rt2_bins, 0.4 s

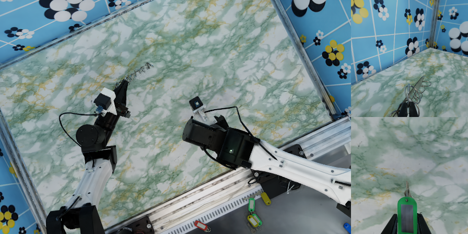R 243 -110 100, 28 1 -96, 9 -100 1, 20. L 462 63 155, 64 -77 -3, -77 -64 1, 2. Camera 281 -23 815, 4 -2 -100, -42 -91 0

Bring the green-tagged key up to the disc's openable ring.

0 163 123 129 127 141 137 217 128 128 128 128 128 128 255
